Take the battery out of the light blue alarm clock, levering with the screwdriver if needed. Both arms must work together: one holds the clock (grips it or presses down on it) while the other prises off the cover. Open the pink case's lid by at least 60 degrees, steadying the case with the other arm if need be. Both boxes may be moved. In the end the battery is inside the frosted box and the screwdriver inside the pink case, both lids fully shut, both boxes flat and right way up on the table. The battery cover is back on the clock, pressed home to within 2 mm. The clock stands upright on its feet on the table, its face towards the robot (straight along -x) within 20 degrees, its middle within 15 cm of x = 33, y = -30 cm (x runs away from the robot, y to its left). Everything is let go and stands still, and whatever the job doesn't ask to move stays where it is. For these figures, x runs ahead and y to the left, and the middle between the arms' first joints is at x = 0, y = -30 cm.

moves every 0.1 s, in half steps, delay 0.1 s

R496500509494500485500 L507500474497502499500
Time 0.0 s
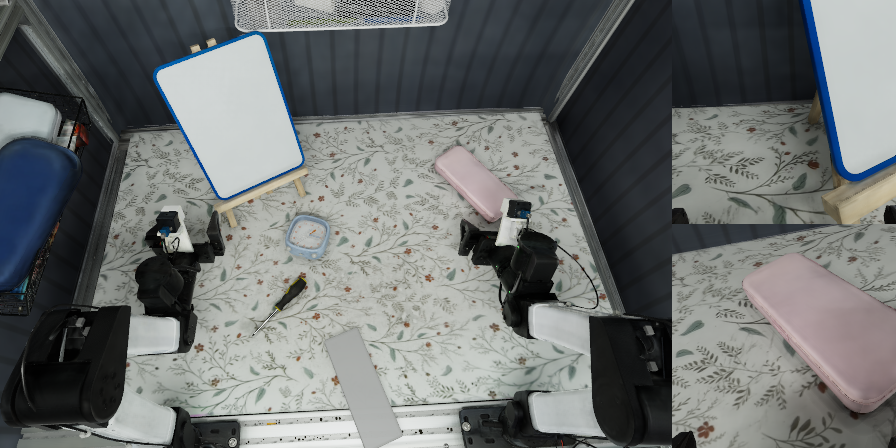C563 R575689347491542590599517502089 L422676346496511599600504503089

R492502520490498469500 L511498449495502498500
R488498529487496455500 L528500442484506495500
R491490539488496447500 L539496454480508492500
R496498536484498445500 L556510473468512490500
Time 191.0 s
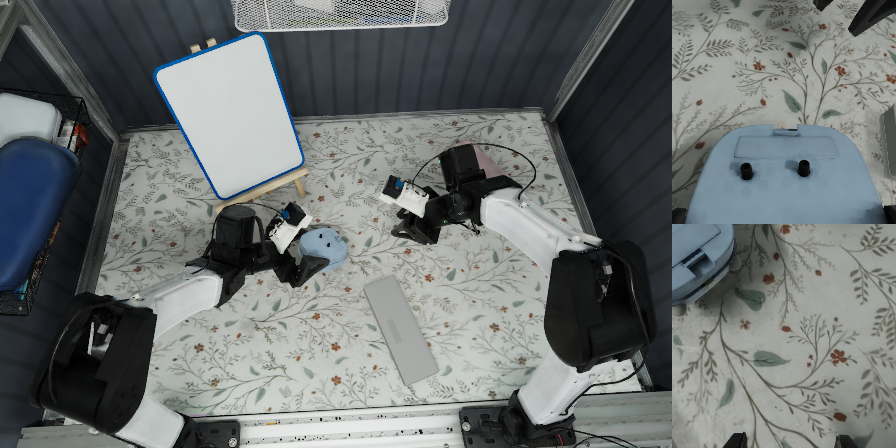C563 R528688346439577516534508594040 L485688331575556536556476421088

R499462516514504506500 L508410489474470511490
R499466514514502504500 L507410487474470511490
R500476509508502503500 L508414485474468511490
R501490506 L508416485473468510490
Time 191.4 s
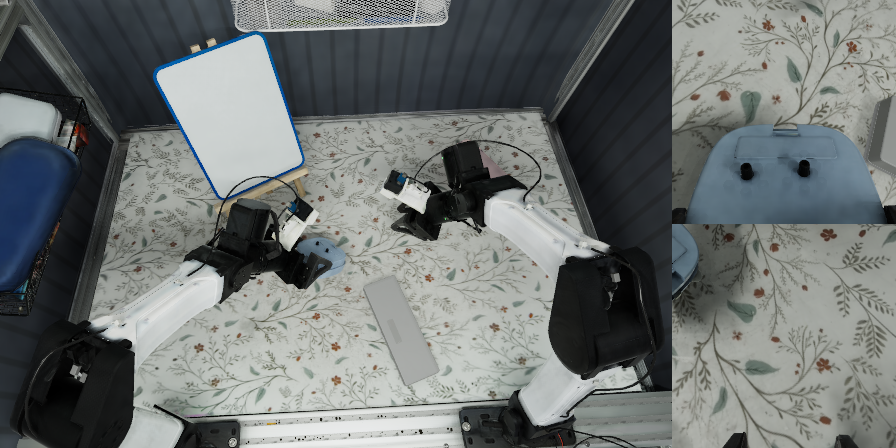C563 R528684348437575522535502593040 L485685327560573532570470435088

L507418483473466510490
L509422482475466509490
L510426481475466509490
L512436480473466510490
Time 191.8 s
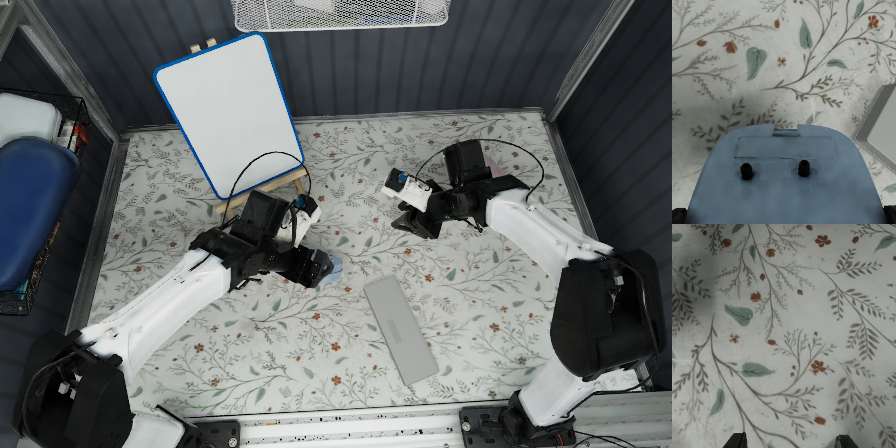C563 R528683348437575522536502593040 L484680322545586524582470452088

L512446480470464511490
L511458478467464511490
L509464475467464511490
L511466474467464511490
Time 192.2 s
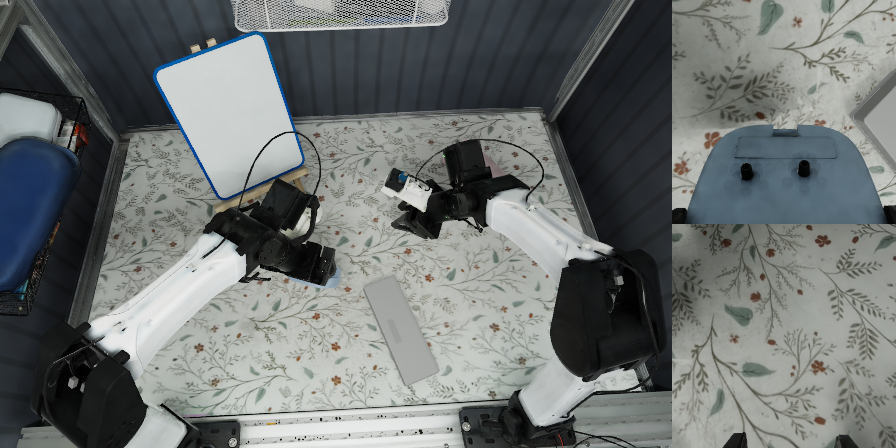C563 R528683348437575522536502593040 L484679317530595512592475470088

L513466473468464512490
L515468472470464511490
L514472470468462512490
R499504498 L513478468468462512490
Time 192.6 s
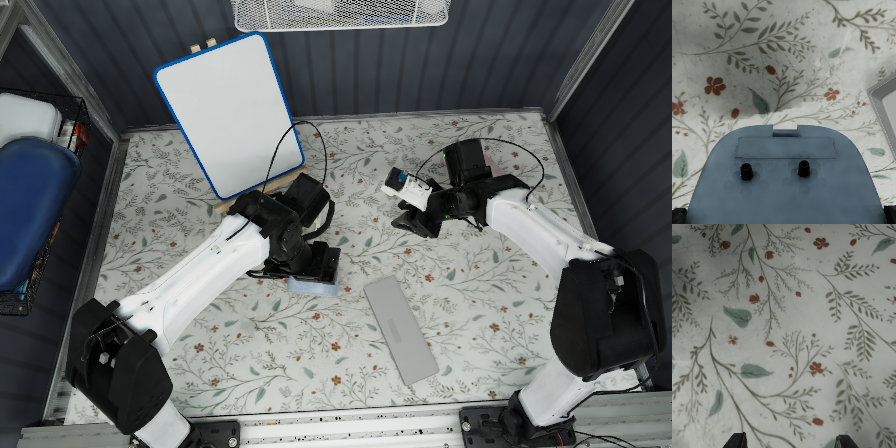C563 R528683348437575523536502593040 L484679313517599496598483488088

R499506498 L513482468468462512490
R499506498 L512486467466462513490
R499506498 L514488466466462513490
R499504498 L517494468469464510490
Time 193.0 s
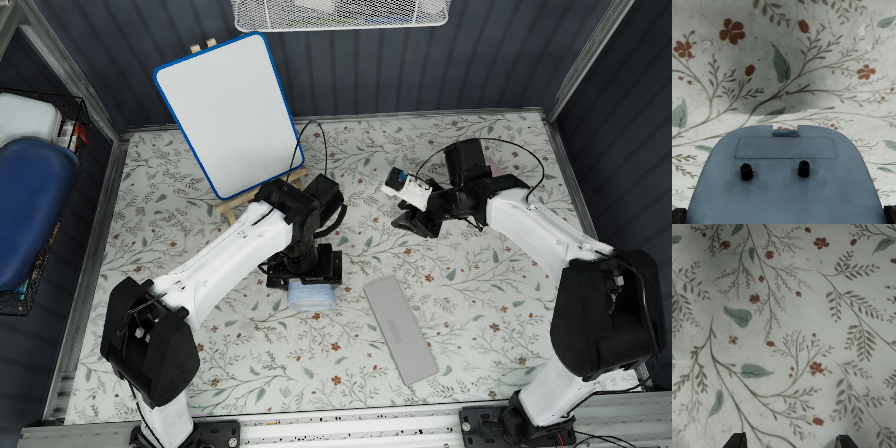C563 R528683348437575522536502593040 L484682309505598479600496506088

R499504498 L517496468470468507490
R499504498 L519488476479476500490
R500504500 L521486484486480494490
R500504500 L524484490491484491490
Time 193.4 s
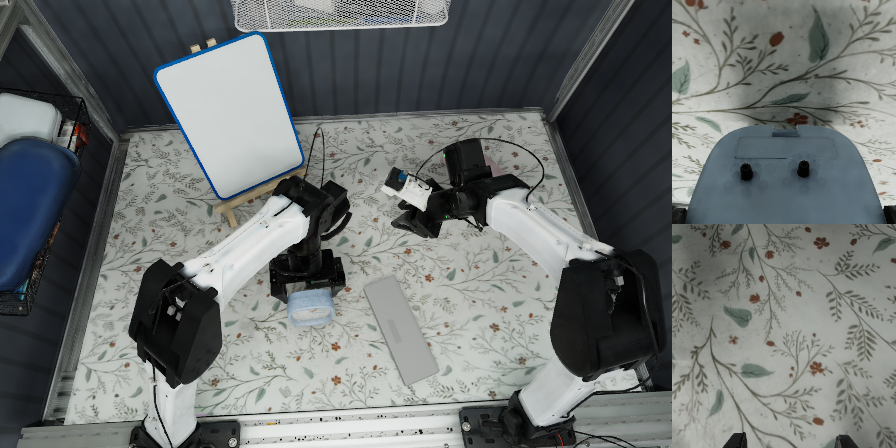C563 R528683348437575522536502593040 L483687304499594465599506515088

L524486494493486490490
L523486497494488489490
L522486499494490489490
L522486499496490488490
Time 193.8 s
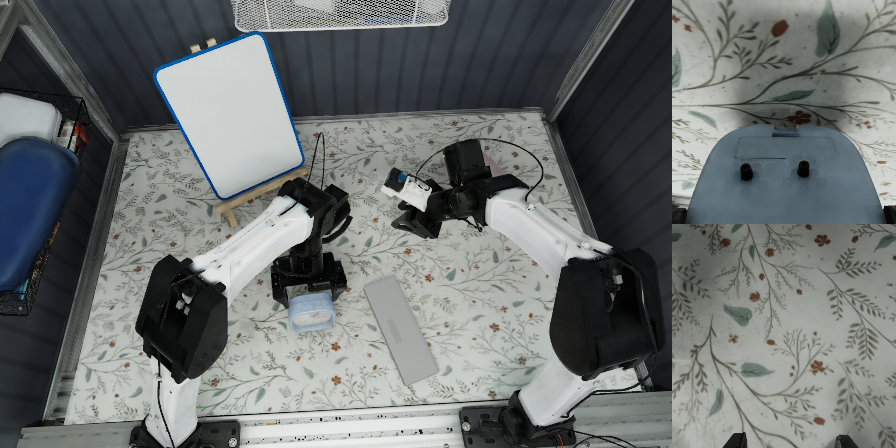C563 R528684348438575522536502593040 L484689303499592462598508516088

L523488501495490487490
L522490502495490487490
L522486502497492486490
L521486505498492488490
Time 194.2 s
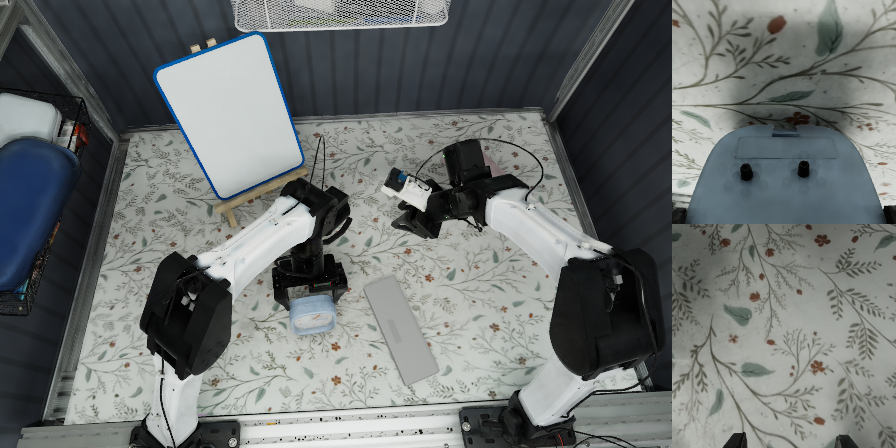C563 R528684348438575522536502593040 L484690303501591459598507518088

L521484505501494488490
L521484505502494490490
L519484506502494490490
L519484506502494490490
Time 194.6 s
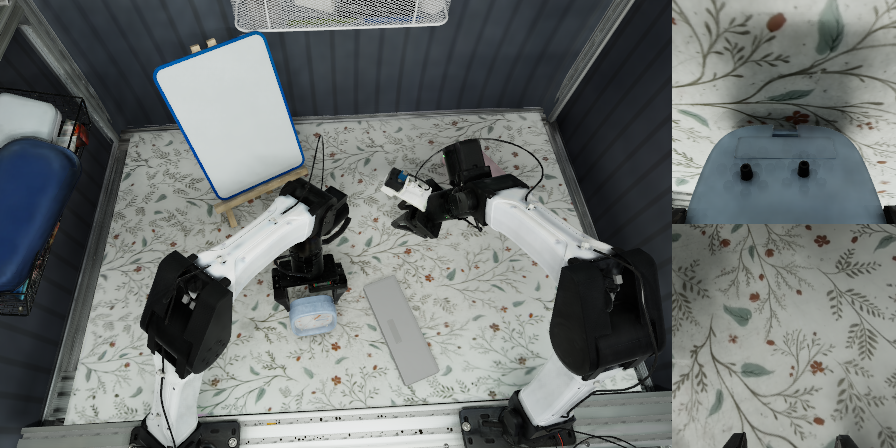C563 R528683348438575522536502593040 L484690303501591458598507518088

L519484506502494490490
L514484506503494492490
L511488503503496494490
L506492503
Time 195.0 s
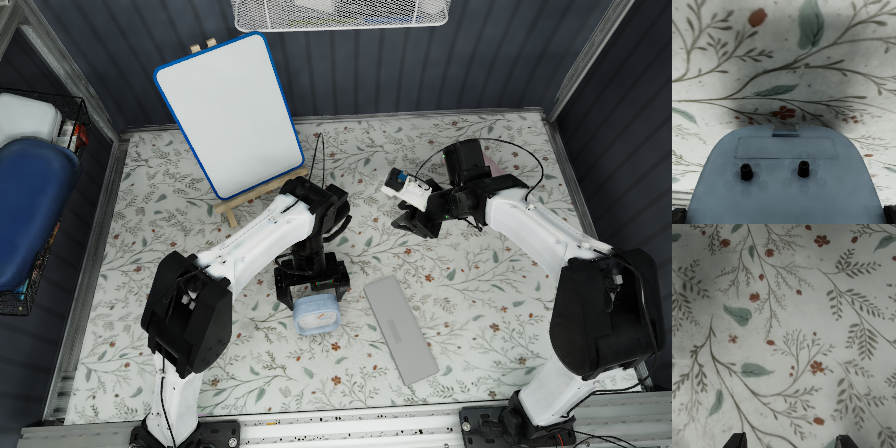C563 R528683348438575522536502593040 L486689303505590457598504519088

L504492503
L501492502
L499492503
L499492503
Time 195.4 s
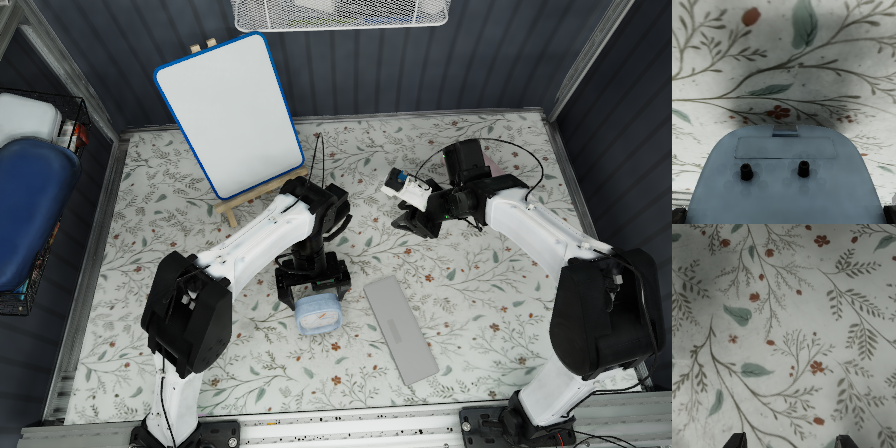C563 R528683348438575522536502593040 L486689303506590458598503520088

L498492501
L498492501
L498494501
hold
hold
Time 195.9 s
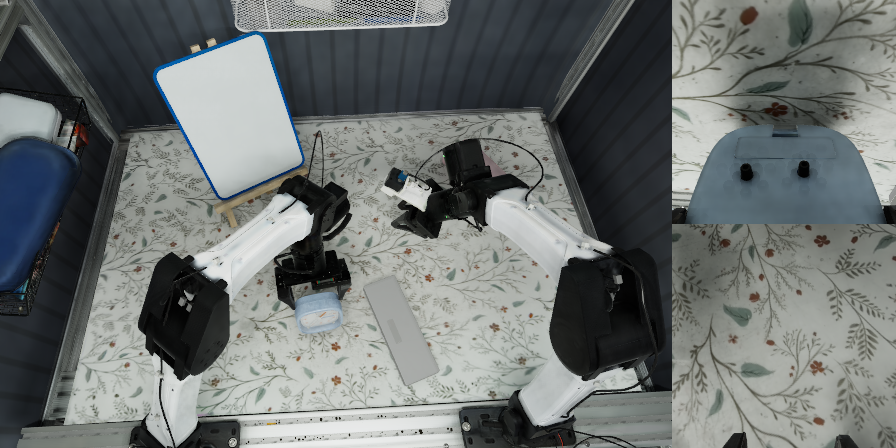C563 R528683348438575522536502593040 L487688304507591459598502520088

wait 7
L499504498
L499506498
L500508500
L500508500
L500508500
